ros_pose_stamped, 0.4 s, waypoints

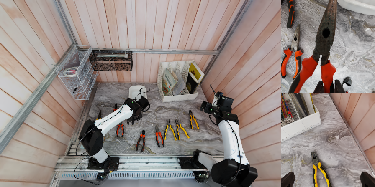R 303 -417 225, 68 -27 -68, -37 -93 0, 89. L 268 115 141, 30 11 -95, 30 -95 -1, 13. Camera -121 73 892, 63 -1 -78, -1 -100 1
right_pose: {position: {x: 0.3034, y: -0.4174, z: 0.2251}, orientation: {x: 0.900, y: -0.175, z: 0.392, w: 0.074}}
right_gripper: {position: 0.0894}
left_pose: {position: {x: 0.2679, y: 0.1146, z: 0.1411}, orientation: {x: -0.976, y: -0.149, z: -0.157, w: 0.031}}
left_gripper: {position: 0.0134}

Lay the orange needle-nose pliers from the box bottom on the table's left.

right_pose: {position: {x: 0.3035, y: -0.4173, z: 0.2250}, orientation: {x: 0.900, y: -0.175, z: 0.392, w: 0.073}}
right_gripper: {position: 0.0896}
left_pose: {position: {x: 0.1868, y: 0.1215, z: 0.0787}, orientation: {x: -0.977, y: -0.128, z: -0.168, w: -0.007}}
left_gripper: {position: 0.0000}
